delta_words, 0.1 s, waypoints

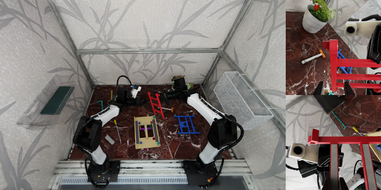R 78 627 488, -90 42 13, 28 77 -58, 11. L 10 673 504, 91 29 30, 42 -63 -65, 27. Camera 888, -1 77 64, 100 1 0

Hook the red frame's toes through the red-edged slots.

R right 2 up 12 tipnear 1 tipleft 3 close 11 L up 9 away 1 tipaway 1 open 1
